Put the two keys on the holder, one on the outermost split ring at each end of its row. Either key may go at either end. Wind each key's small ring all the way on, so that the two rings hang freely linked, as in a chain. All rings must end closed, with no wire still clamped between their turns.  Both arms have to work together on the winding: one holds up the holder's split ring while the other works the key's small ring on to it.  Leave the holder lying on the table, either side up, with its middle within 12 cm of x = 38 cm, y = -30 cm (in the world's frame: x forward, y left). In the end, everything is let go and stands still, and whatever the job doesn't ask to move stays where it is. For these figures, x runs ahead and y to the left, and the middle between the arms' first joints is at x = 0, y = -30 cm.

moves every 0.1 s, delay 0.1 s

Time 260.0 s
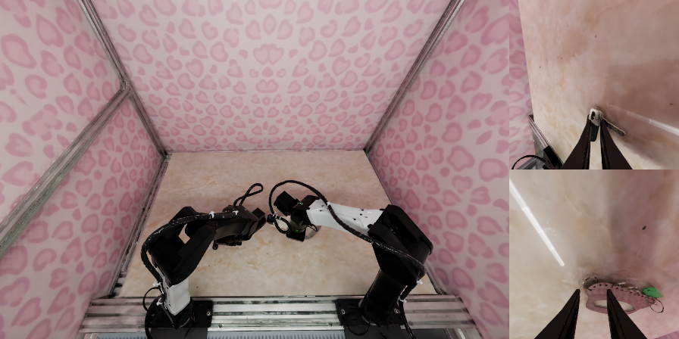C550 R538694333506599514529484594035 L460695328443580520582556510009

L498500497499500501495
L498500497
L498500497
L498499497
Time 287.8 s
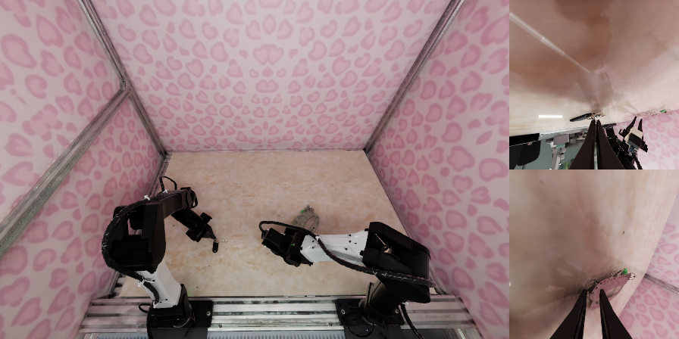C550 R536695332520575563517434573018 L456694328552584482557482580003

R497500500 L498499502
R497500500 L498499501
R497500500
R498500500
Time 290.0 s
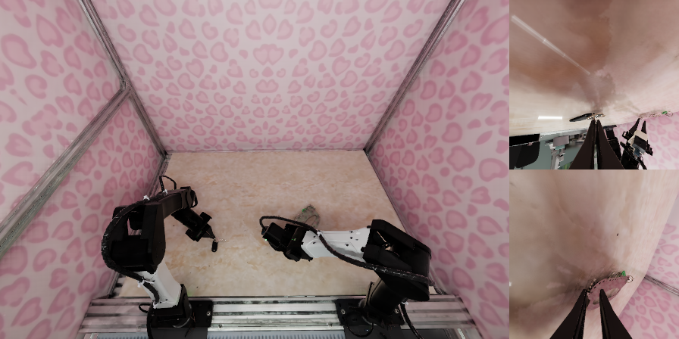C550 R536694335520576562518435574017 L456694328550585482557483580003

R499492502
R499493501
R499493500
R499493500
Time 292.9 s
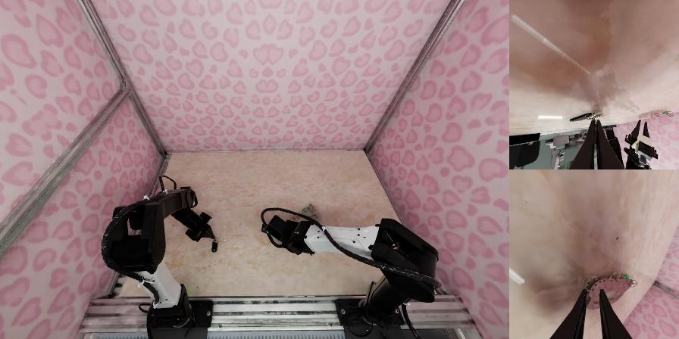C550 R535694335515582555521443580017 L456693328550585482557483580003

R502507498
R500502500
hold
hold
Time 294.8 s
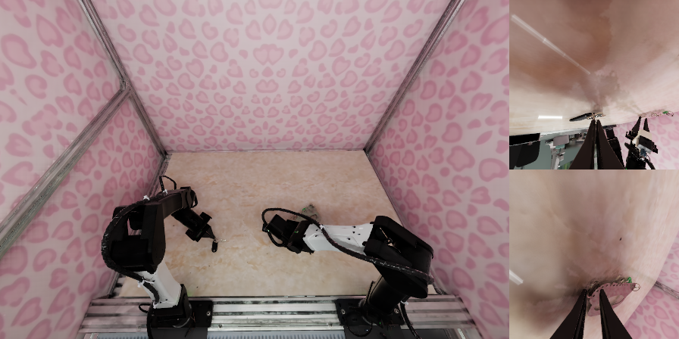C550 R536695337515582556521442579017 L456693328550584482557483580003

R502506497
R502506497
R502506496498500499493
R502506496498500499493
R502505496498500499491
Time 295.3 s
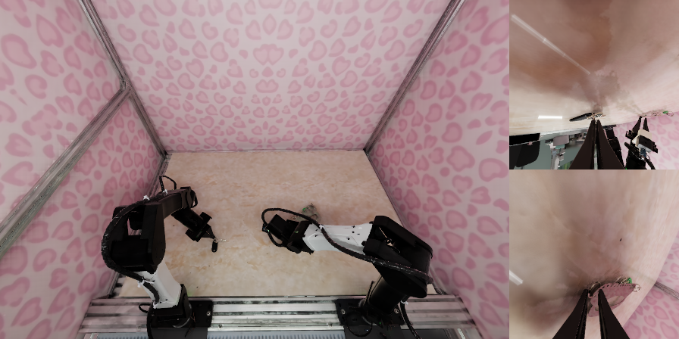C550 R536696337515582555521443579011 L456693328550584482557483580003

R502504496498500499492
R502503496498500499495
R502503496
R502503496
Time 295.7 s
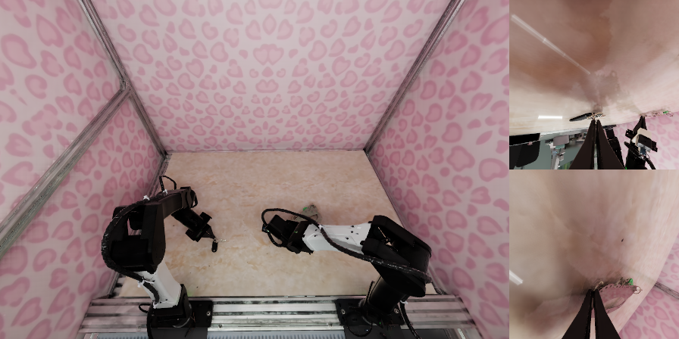C550 R536696337515582555520443579004 L456693328550584482557483580003

R502503496
R502503496
R502503496
R502503496
R502503496
R502503496
R502503496
R501500497495500500497
R500497499492500500497
R500495500486500502497
R499495500481500504497
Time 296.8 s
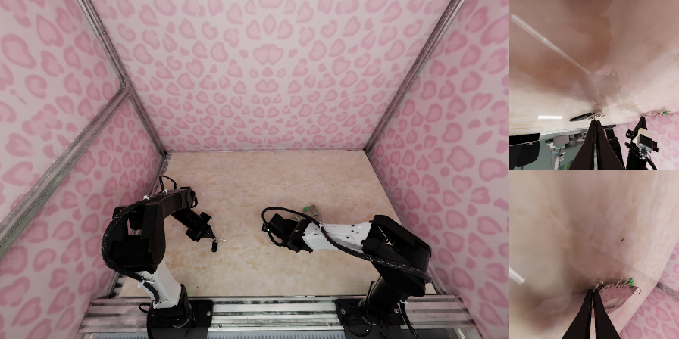C550 R536696337515585551522447582004 L456693328550584482557483580003

R499495499477499505497
R498494498474498506497
R498494496473497506497
R498494495472496507497
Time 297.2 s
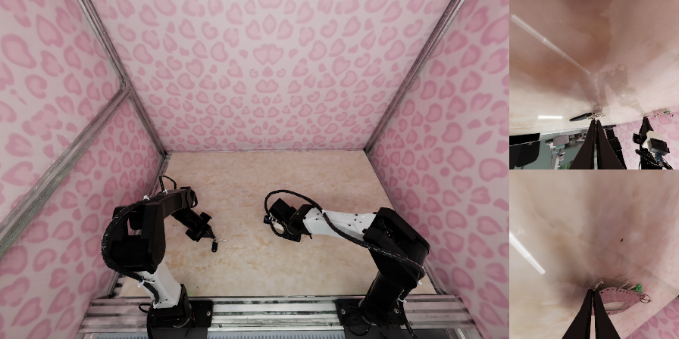C550 R537695340510595530527468591003 L456693328550584482557483580003

R498494493472496507497
R498494493471496507497
R498494493471496507497
R498495492471496507497
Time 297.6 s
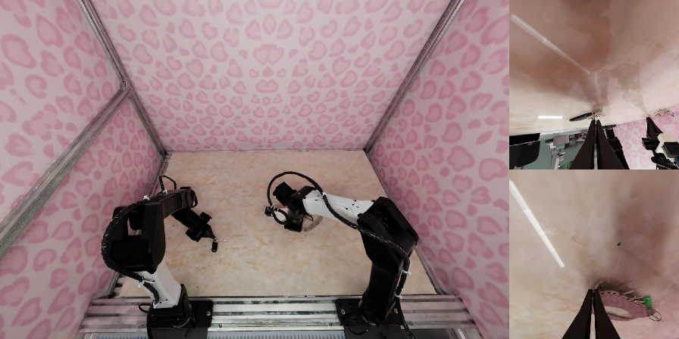C550 R536694342503600505529494596003 L456693328550584482557483580003

R499495490471496507497
R500495489471496507497
R500496489471496508497
R500496490470496508497
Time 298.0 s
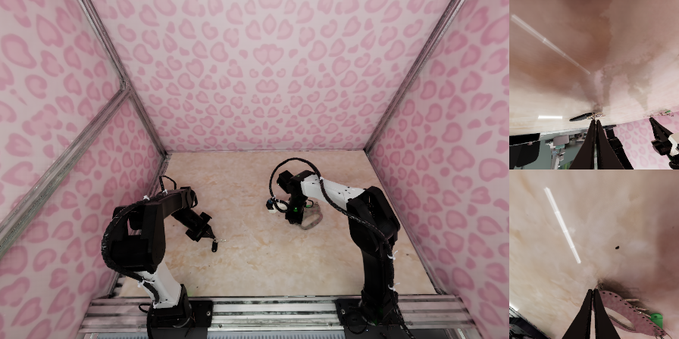C550 R536693344495598480528521594003 L456693328550584482557483580003

R500497489472496507497
R500497489474496507497
R500498488482496505497
R500499487488496503497
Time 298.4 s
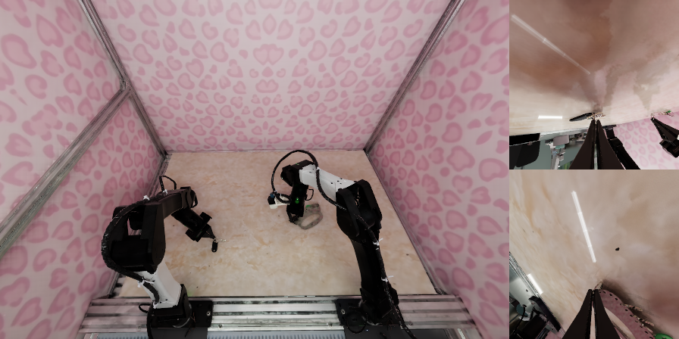C550 R537692344487589457526545586003 L456693328550584482557483580003

R500499488493496501497
R501499491495497500497
R501500493497497499497
R501500494497497499497
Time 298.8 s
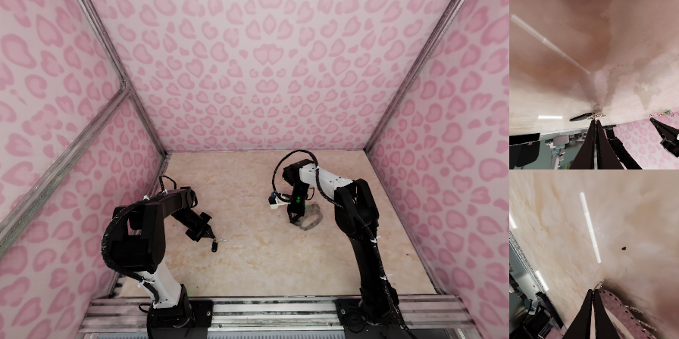C550 R537692343487588454524548584003 L456693328550584482557483580003

R501499495498498499497
R500500496498498499514
R500500498499498499496
R500499499500498499495
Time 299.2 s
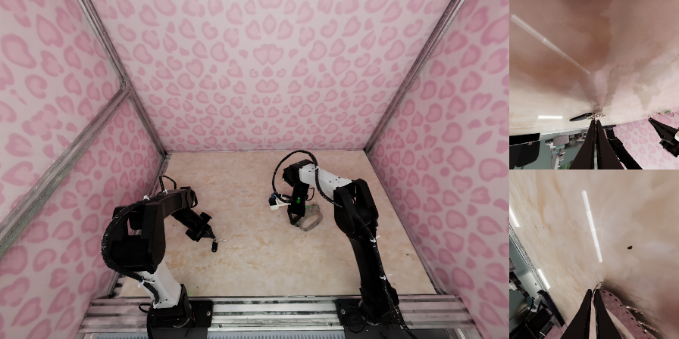C550 R537694341488586451524550583005 L456693328550584482557483580003

R499495500501499500495
R499495501
R499495502
R500495502501500500514
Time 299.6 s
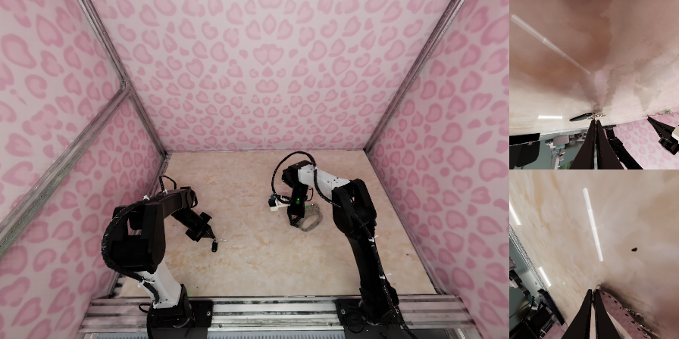C550 R537693341489586451523550583004 L456693328550584482557483580003

R500495501501500500496
R500496500501500500495
R501497499500500500495
R500497499
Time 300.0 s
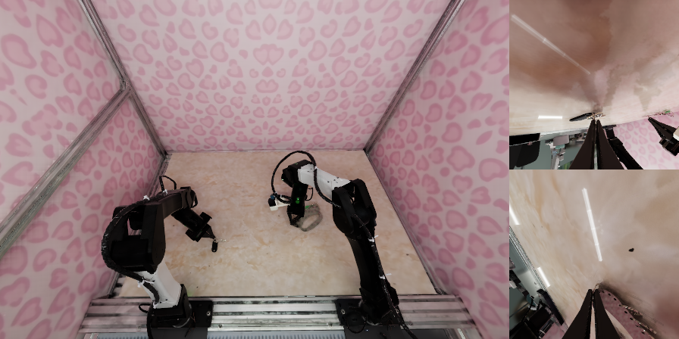C550 R537693342489587452523549584004 L456693328550584482557483580003

R500497499
R500497499
R500498499500500501514
R500498499500500500496
R500498500500500501495
R500498500
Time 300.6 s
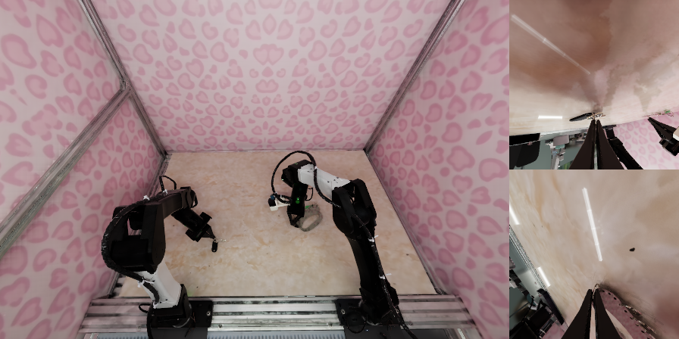C550 R537693342489587451523550584004 L456693328550584482557483580003

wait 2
R501499500507499499508
R502499500514498498508
R502500502520496497507
R499501509524496496500
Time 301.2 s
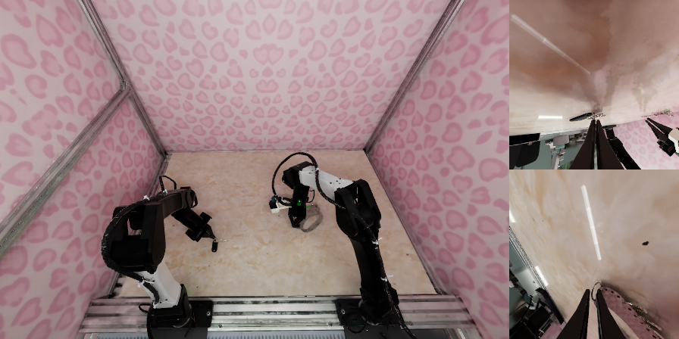C550 R539692338492590457521544587010 L456693328550584482557483580003

R498505514526497496500
R499509515526498495500
R500509516527498496500
R499507518528498496500
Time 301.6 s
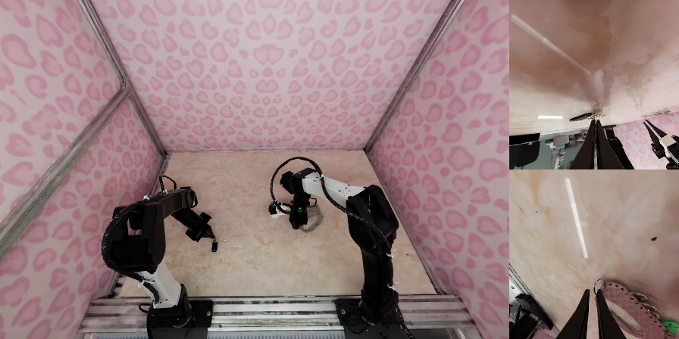C550 R539692337498597476516524596011 L456693328550584482557483580003

R497505520522500498500
R495504521516502499500
R495505521510503500500
R497505515507503500500
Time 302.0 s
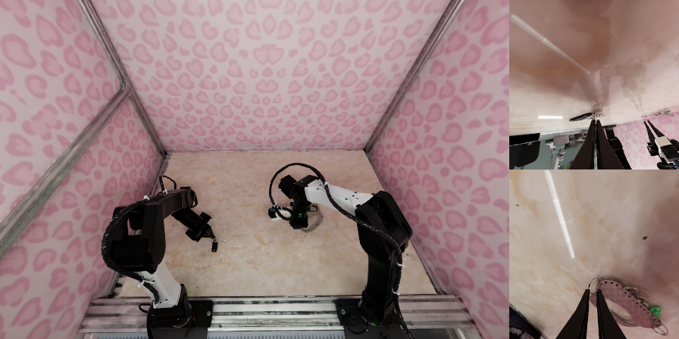C550 R539692339501600491513509599011 L456693328550584482557483580002

R498505511505503500500
R497505510505503500500
R498504508503502500500
R499504505
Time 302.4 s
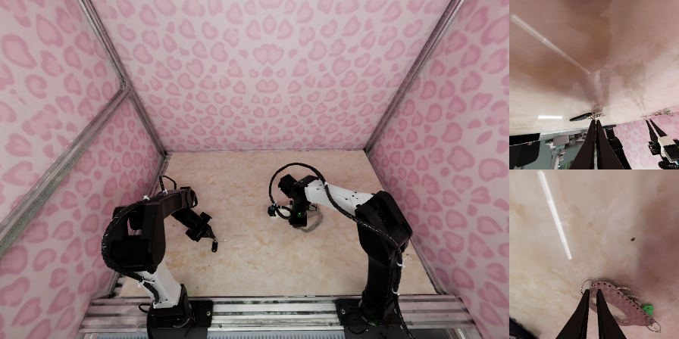C550 R539692341501600494515506599011 L456693328550584482557483580002

R499503502
R500503501
R500503500
R500503499
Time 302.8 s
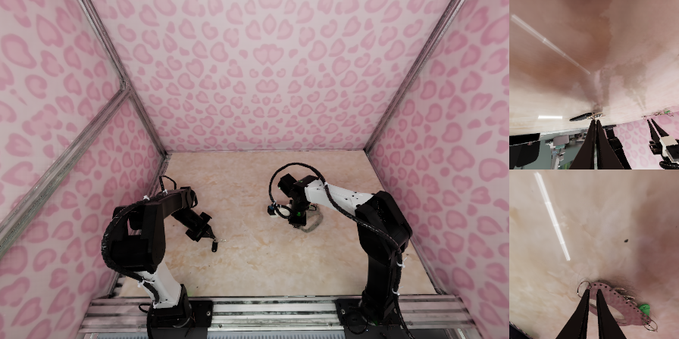C550 R539692342500600495515504599011 L456693328550584482557483580002

R500503499
R500503499
R500502499
hold
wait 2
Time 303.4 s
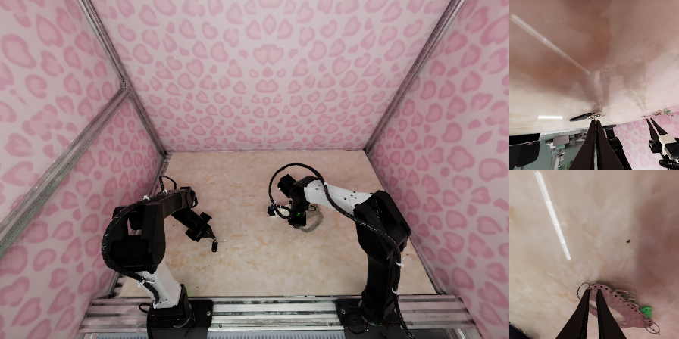C550 R539693341501600495515505599011 L456693328550584482557483580002

R500494501504498501508 L500501500503501507514
R500489501508496501508 L500501499505502513508
R500485501514492501500 L499500499507502520500
R499479500520489502500 L497500499508501523500
R502475493523487504500 L493502500507500524500
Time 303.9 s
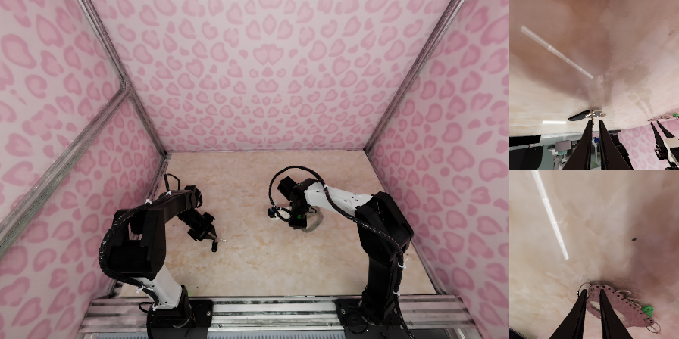C550 R539693339502600501511499599018 L458692327539591484563486576010

R504478488523487504500 L490505501506498522500
R506482487521489503500 L489505502506497520500
R502486496516492503500 L489504502505497515500
R498492503519491504500 L490503503507498517500
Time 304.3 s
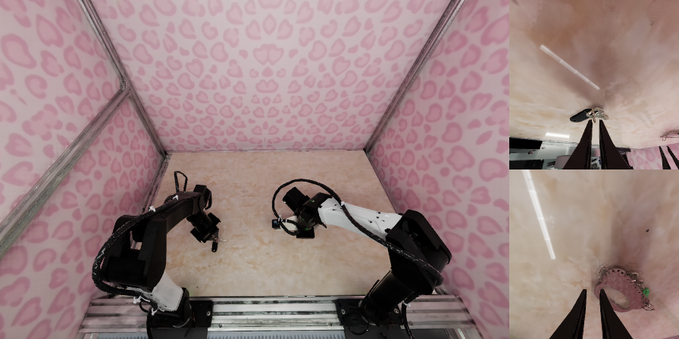C550 R542689332500599516500484599018 L458693327524596487566493575010

R497497507522490504500 L491502503508499520500
R497500506526487503500 L493502502509500524500
R494497511528486504500 L491501503510499525500
R491493518530486506500 L489501503511498526500
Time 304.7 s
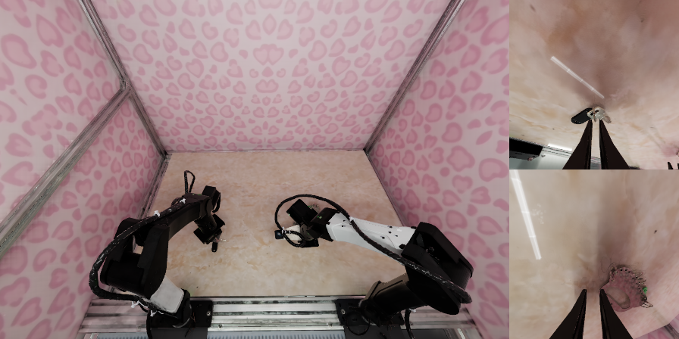C550 R544693329497595531489469594018 L459693326507599492570501572010

R489491521531486506500 L487501504512497527500
R488489523528488506500 L487500505513498527500
R486487523524490506500 L487499507513498527500
R487485523519494506500 L487499507513498527500
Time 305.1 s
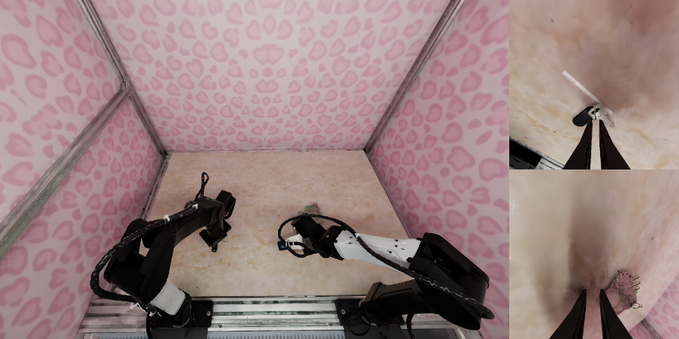C550 R544695331490587549478450584018 L459694325483599501571511570010

R489487520514496506500 L487500506512498528500
R490488517511498505500 L487500506512498528500
R493491514508499504500 L487498506513498528500
R495493511506500503500 L487495508511498521500
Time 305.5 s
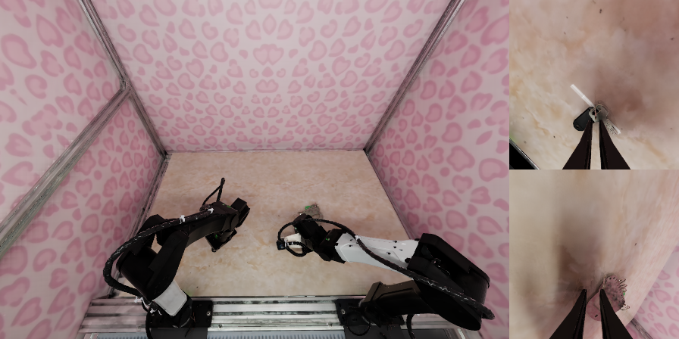C550 R541694333486583553477445580018 L459695325464593508569521569010

R497495509505500502500 L487494508509497515500
R497494508505500502500 L487493508507497510500
R497493508505500502500 L489494507506498508500
R497493508505500502500 L490495506505499507500
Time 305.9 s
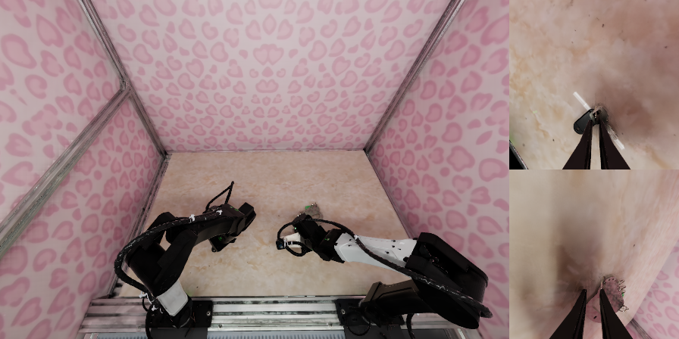C550 R541694333486583553477445580018 L458695325458590511567522571010

R498493508505500502500 L491496505504499507500
R498494507505500502500 L492497504503499506500
R499496505504500501500 L494497503502500504500
R500497503 L497498502
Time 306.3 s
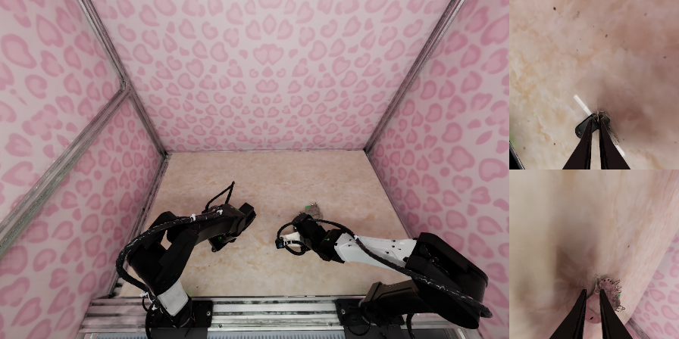C550 R540693335485581557477441578018 L456694326453587514565524572010

R500498501 L499499501
hold
hold
hold
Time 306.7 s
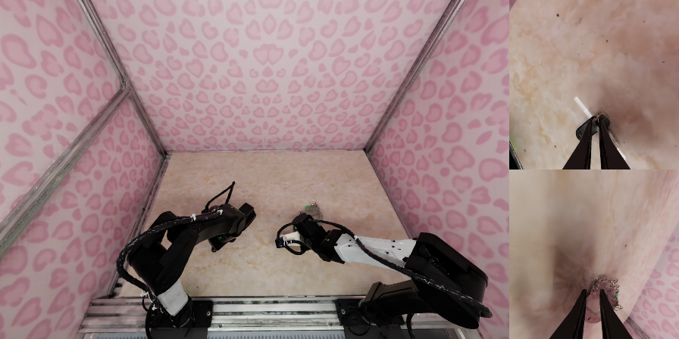C550 R541693335485580558477441577017 L456694327452587514565524572010

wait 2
R500499501502495501493 L501499500
R500499502504491502493 L501498500
R499499503506487503495 L502497499
R495498505507484505500 L503496500
R491496507508482506500 L502496500
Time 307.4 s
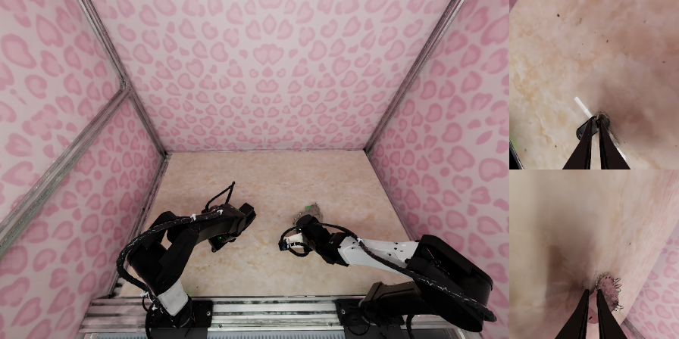C550 R543695335480578559471438573011 L456694327452586514565524572010

R490495507509480506500 L502497500
R488493506507485506500 L501498500
R487492504505489505500 L502498500
R487491503503493504500 L502498500
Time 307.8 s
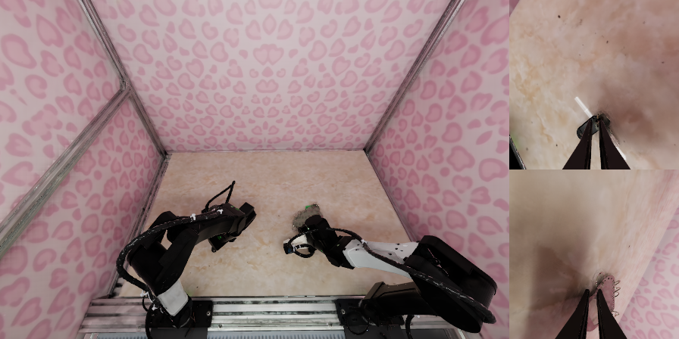C550 R543695337471574560464433565011 L456693327452586514565525572010

R491494502502495504500 L502498500
R493495501501496503500
R494496501501497503500
R496497501
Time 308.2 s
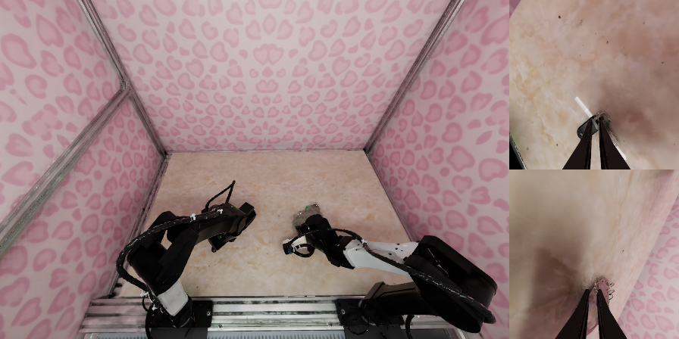C550 R541694337468573560463432563011 L456693327451586514564525572010

R497498501
R499498500
R499499500
hold
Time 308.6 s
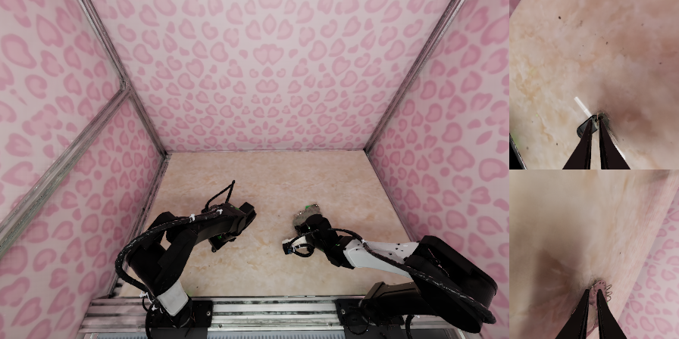C550 R541693337466572560464431562011 L456693327452586514565524573010

hold
hold
R500501501501497501500 L501501500500500500495
R500502502502494501500 L501502501500500500495
